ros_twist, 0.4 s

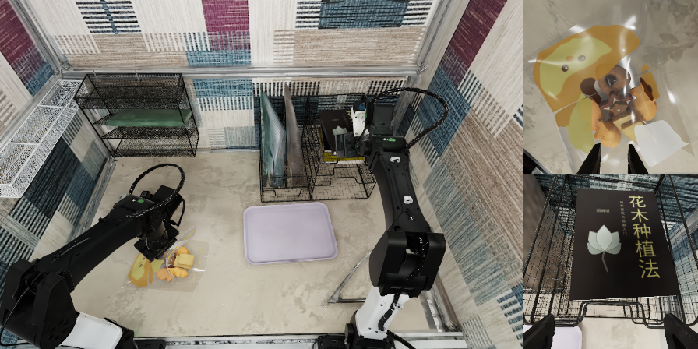R 496 -345 292, 75 -3 -66, 4 -99 10, 90. L 250 231 118, 10 14 -99, 80 -61 -1, 21. Camera -123 -68 909, 63 0 -77, -2 -100 -2

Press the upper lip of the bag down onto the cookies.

right_twist: {linear: {x: 0.068, y: 0.022, z: -0.071}, angular: {x: -0.21, y: 0.05, z: 0.09}}
right_gripper: {position: 0.090}
left_twist: {linear: {x: -0.027, y: -0.034, z: -0.050}, angular: {x: 0.00, y: 0.00, z: 0.00}}
left_gripper: {position: 0.021}
